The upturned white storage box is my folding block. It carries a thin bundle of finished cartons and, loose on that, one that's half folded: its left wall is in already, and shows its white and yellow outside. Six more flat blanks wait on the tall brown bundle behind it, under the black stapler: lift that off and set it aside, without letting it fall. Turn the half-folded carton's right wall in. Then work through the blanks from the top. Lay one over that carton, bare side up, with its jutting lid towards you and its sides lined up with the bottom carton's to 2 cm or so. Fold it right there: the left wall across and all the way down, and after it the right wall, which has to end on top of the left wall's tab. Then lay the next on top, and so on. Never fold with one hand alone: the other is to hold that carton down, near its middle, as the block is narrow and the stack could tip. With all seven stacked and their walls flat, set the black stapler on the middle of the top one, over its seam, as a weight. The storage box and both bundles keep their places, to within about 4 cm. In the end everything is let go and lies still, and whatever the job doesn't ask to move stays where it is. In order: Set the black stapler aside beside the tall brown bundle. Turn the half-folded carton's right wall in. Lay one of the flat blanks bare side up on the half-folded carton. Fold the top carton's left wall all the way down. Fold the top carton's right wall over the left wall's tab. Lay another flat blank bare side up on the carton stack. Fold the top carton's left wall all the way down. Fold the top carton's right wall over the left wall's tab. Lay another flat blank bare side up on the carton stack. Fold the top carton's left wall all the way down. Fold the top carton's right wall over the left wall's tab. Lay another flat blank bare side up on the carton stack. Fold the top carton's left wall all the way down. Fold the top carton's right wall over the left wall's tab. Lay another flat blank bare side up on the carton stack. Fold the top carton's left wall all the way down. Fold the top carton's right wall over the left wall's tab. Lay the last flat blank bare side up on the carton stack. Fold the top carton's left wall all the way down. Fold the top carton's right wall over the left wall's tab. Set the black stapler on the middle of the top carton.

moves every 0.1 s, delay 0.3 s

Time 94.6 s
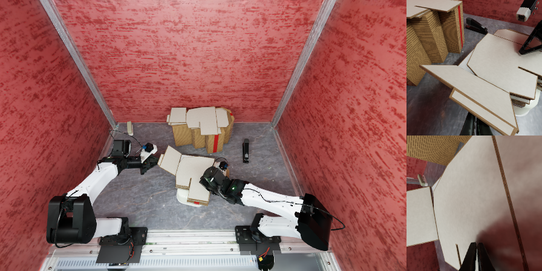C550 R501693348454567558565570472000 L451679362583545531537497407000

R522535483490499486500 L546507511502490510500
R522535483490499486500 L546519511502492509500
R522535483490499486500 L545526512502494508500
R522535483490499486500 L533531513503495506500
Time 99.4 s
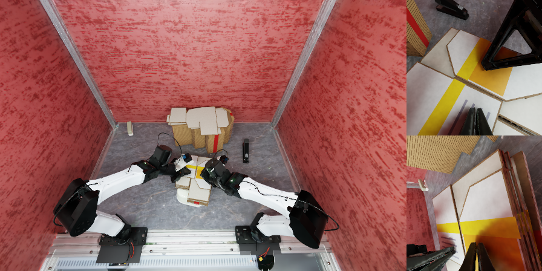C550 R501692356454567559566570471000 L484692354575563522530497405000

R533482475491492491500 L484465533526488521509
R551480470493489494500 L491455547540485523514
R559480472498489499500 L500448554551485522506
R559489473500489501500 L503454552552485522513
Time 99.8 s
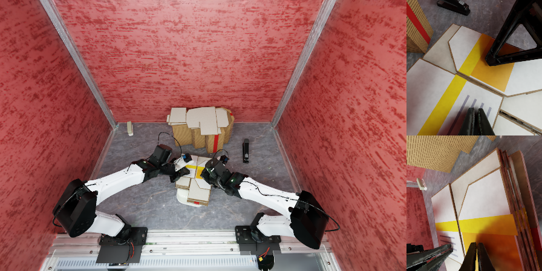C550 R503692354455570556568567470000 L482691355570567525532502405007

R555502471499488500500 L504456552552485521509
R545506475498489500500 L506453550552485519514
R538504479499491501500 L508450548552485518510
R529500485501493501500 L509447544553485516514
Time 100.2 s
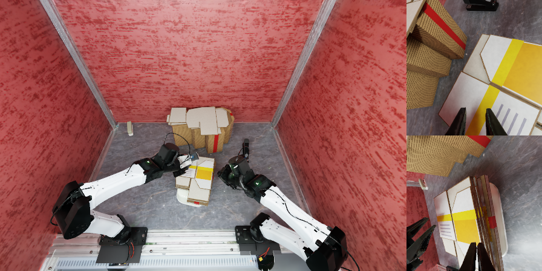C550 R523683349453569555567568472000 L483683364551566555531546417022

R524499489502495501500 L508447540552484515509
R517498495502498501500 L506451535551484514514
R513497500502500500500 L504454531549485514510
R504496500 L506467531543487513514
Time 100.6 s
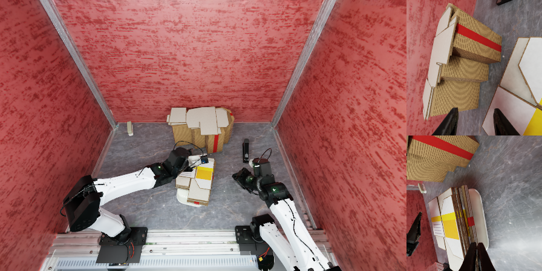C550 R539683346454568556566569470000 L488676374536544582520583447040

R500495500503498500500 L508477533538490513509
R498495500503498501500 L509492538524493507506
R498495500503498501500 L510500543513497502500
R498495500503498501500 L506489545508496495500
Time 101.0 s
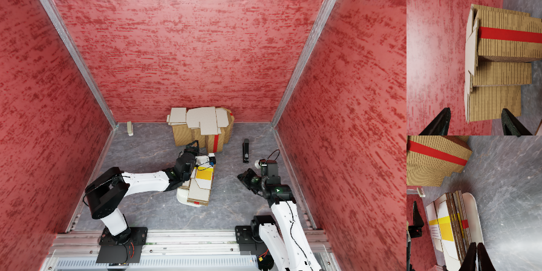C550 R544683346456569557565569468000 L493674383525515596500599485057

R498495500503498501500 L505483542506497492500
R498495500503498501500 L505483533506498492496
R499497501 L504487528505498493500
R499498501 L502491521504498495466
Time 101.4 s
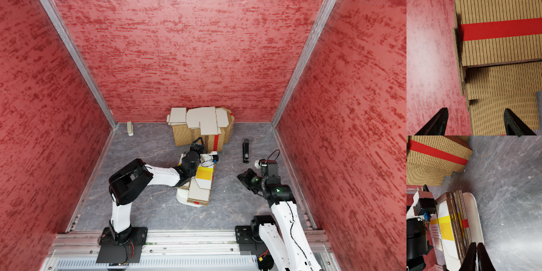C550 R544683346455568558565569469000 L496680395520508598490599494061

L500491517504497495468
L499491511503498495483
L499490508504498495500
L498491507503498495500
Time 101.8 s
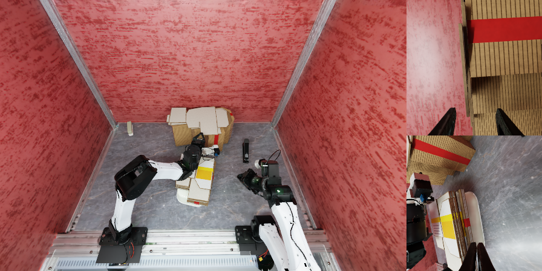C550 R543682345454567558565570471000 L497679403520506598493600495035

L498491506503498495500
L498491506503498495500
L498490506504498495500
L498491506504498495500
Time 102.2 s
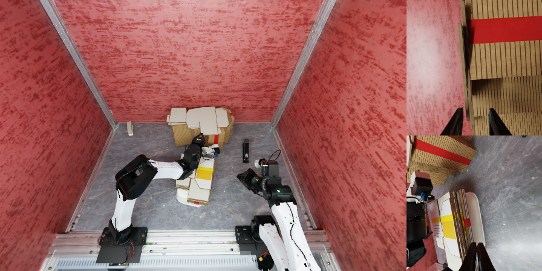C550 R543682346454567558565570471000 L498679404520506598492600495026

L499492504503498496500
L499494502502499496500
L499494501502499497500
L499497500
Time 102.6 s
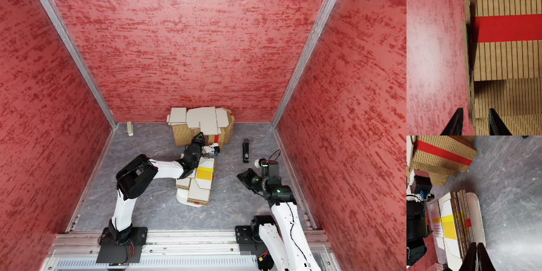C550 R543682346454566559565570472000 L497678405519504598494600497026

hold
hold
L499502500
L500502500
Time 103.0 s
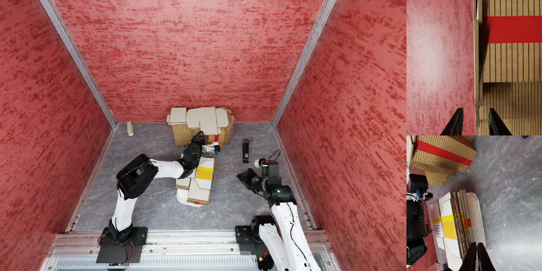C550 R543682346454566559565570472000 L498676405519502598497600499026

L500502500
hold
hold
hold
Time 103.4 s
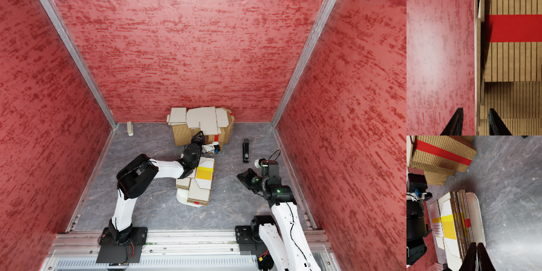C550 R543682346454567558565570472000 L497676405519501598497600499026

hold
L500501500499500501474
L500501500499500501474
L500501500499500501491
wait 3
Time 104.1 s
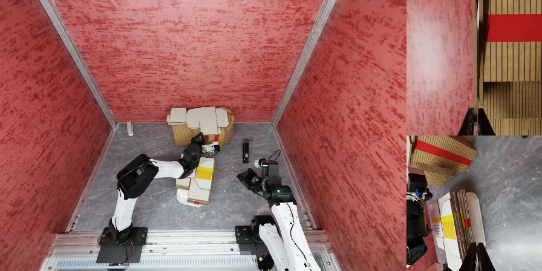C550 R543682346454567558565570472000 L497676405518501598497600499003

L500497499501500502498
L500494499503500503498
L499478496504500502498
L497461492504500501498
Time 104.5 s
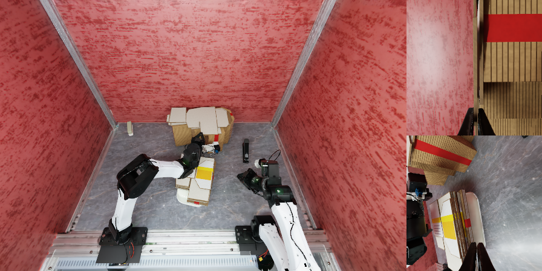C550 R543682346454567558565570472000 L497676405518501598497600499003

L489459466504501499498
L481457440505503496498
L475468419504504496498
L477480412503505497498
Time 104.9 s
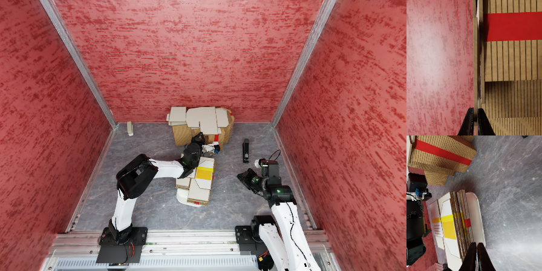C550 R543682346454567558565570472000 L497675405518502598495600499003

L475488415502504498498
L471492419501502498498
L467492421501501498498
L465493422500500498498
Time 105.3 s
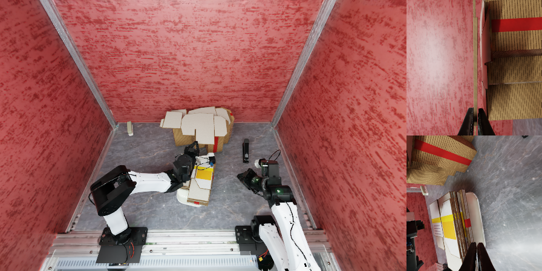C550 R543682346454567558565570472000 L491669381524503597493600499003

L466494422500500494498
L467495423499500491498
L476513435498501488498
L484531447496502487498
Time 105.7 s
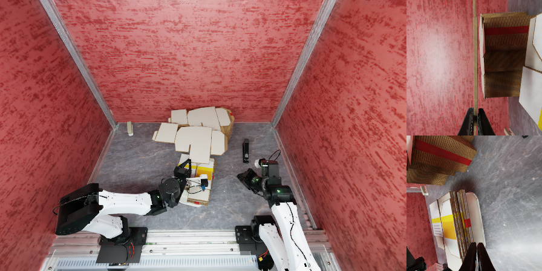C550 R543682346454567558565570472000 L484667353530503595493600500003

L492544468496501493498
L496544481497502496498
L497531492499501498498
L496523496500501501498
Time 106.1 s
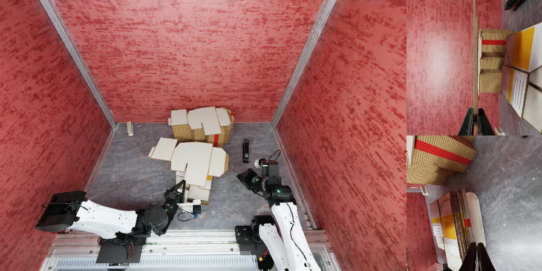C550 R543682346454567558565570472000 L480672330539502592499600498003

L496509497
L496501498500501497498
L496498498500500496498
L496499498500500497498
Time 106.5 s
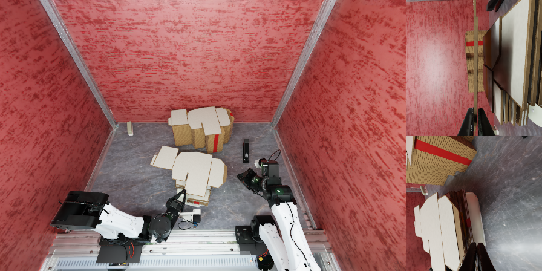C550 R543682346454567558565570472000 L480684328539506592493600497003

L496499498
L496500498
L496500499
L497499500
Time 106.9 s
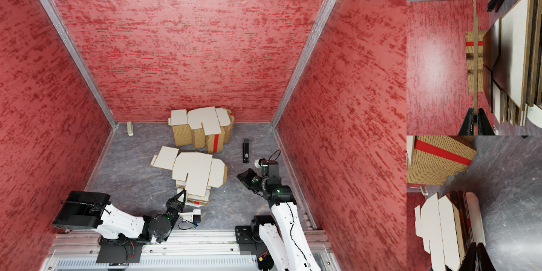C550 R543682346454567558565570472000 L480684327539505592494600497003

L498499500
hold
hold
hold
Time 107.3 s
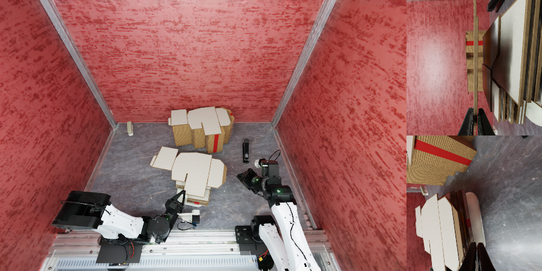C550 R543682346454567558565570472000 L479685327539505592495600497003

hold
L500502500499501497498
L500505500498501495498
L500513500497501496498
L502519500497501499498
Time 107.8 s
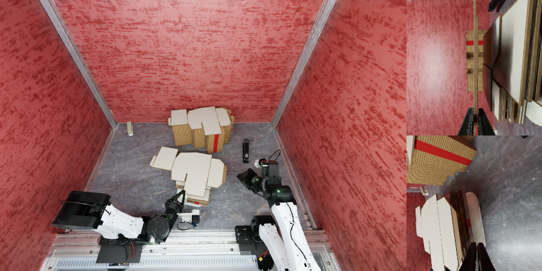C550 R543682346454567558565570471000 L479684327539504592496600497003

L502520500498501502498
L502517500499501504498
L502511500499501502514
L502507500500501501508
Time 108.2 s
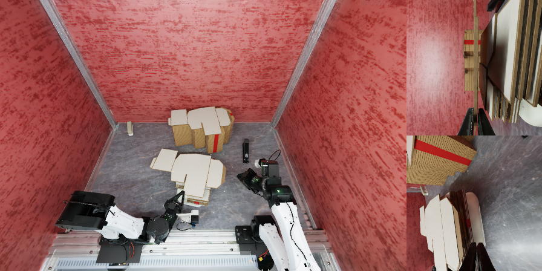C550 R543682346454567558565570471000 L478688327539505592498600495003

L502507500500501501523
L502508500500501502515
L494516499498500507509
L486523498497499512500
